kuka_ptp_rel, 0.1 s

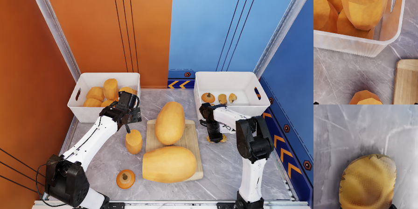R joints 15 119 82 -59 19 104, 359 -270 12, 0 -34 -94, -100 -1 1, 43. L joints -21 87 76 -45 -17 -26, 379 208 192, 62 7 -78, 16 -99 4, 93. Camera -129 57 873, 65 1 -76, 0 -100 -1

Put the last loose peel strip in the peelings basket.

R: PTP_REL {A1 0.11, A2 -0.01, A3 0.28, A4 -0.53, A5 -0.03, A6 0.49}
R: GRIP(0.0)
L: PTP_REL {A1 -1.40, A2 -0.39, A3 -1.09, A4 -1.46, A5 -0.48, A6 -2.49}
L: GRIP(93.2)
